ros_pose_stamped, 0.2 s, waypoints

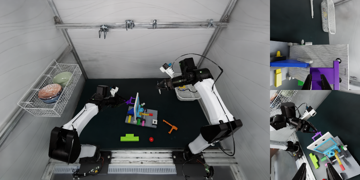R 306 -98 372, 14 85 -51, 68 -46 -57, 31. L 313 115 212, 34 -81 -48, -9 -53 84, 16. Camera -134 37 862, 65 1 -76, 0 -100 -1
right_pose: {position: {x: 0.3064, y: -0.0975, z: 0.3718}, orientation: {x: -0.820, y: -0.289, z: -0.240, w: 0.432}}
right_gripper: {position: 0.0306}
left_pose: {position: {x: 0.3133, y: 0.1154, z: 0.2117}, orientation: {x: 0.858, y: 0.045, z: 0.175, w: 0.481}}
left_gripper: {position: 0.0155}

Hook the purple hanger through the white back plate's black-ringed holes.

right_pose: {position: {x: 0.3064, y: -0.0975, z: 0.3718}, orientation: {x: -0.820, y: -0.289, z: -0.239, w: 0.431}}
right_gripper: {position: 0.0311}
left_pose: {position: {x: 0.3124, y: 0.1126, z: 0.2140}, orientation: {x: 0.859, y: 0.040, z: 0.176, w: 0.479}}
left_gripper: {position: 0.0000}
